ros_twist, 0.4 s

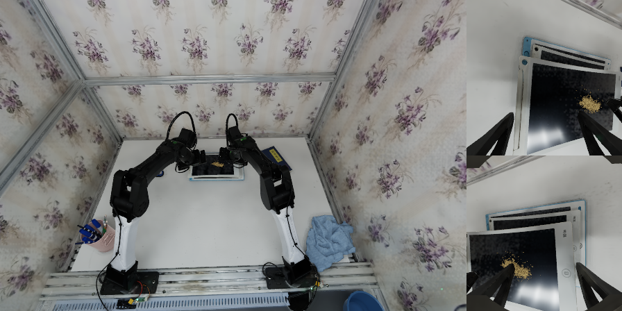R 514 -82 78, 38 22 -90, -4 -96 -26, 90. L 495 90 85, 37 -21 -90, 12 -96 27, 90. Camera -125 -70 894, 63 -3 -77, -3 -100 1

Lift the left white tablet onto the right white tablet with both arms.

right_twist: {linear: {x: 0.035, y: -0.026, z: -0.028}, angular: {x: 0.00, y: 0.00, z: 0.02}}
right_gripper: {position: 0.090}
left_twist: {linear: {x: 0.035, y: -0.028, z: -0.025}, angular: {x: -0.01, y: -0.01, z: 0.01}}
left_gripper: {position: 0.090}
